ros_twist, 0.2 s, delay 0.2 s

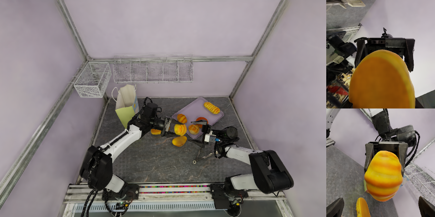R 246 -95 262, 10 99 11, 71 -15 69, 97. L 249 -22 282, -15 -96 -22, 68 -27 68, 58. Camera -114 68 900, 64 -1 -77, -2 -100 0

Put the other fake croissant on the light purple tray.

right_twist: {linear: {x: -0.002, y: 0.000, z: 0.000}, angular: {x: 0.00, y: 0.00, z: 0.00}}
right_gripper: {position: 0.097}
left_twist: {linear: {x: 0.000, y: 0.000, z: 0.000}, angular: {x: 0.00, y: 0.00, z: 0.00}}
left_gripper: {position: 0.028}
